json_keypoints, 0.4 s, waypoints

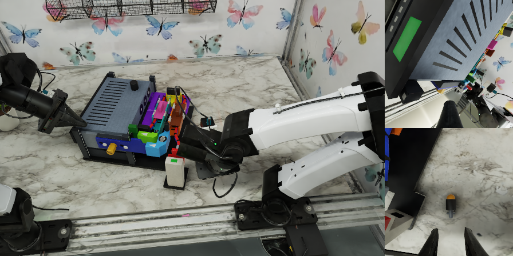R 127 -156 75, 50 7 -87, 13 -99 0, 36. L 236 177 165, 6 -71 -70, 40 -63 67, 0. Camera -307 -70 685, 69 -6 -72, -10 -100 -1
{"right": {"points": [67.6, -164.4, 178.5, 123.6, -128.8, 74.7, 130.8, -183.9, 74.6]}, "left": {"points": [229.3, 262.5, 249.1, 239.9, 170.7, 171.9, 231.9, 183.2, 158.5]}}

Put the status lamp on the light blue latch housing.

{"right": {"points": [66.3, -166.0, 174.4, 121.9, -130.6, 70.2, 129.4, -186.2, 70.5]}, "left": {"points": [228.2, 262.4, 248.9, 239.6, 170.4, 172.1, 231.7, 182.8, 158.6]}}
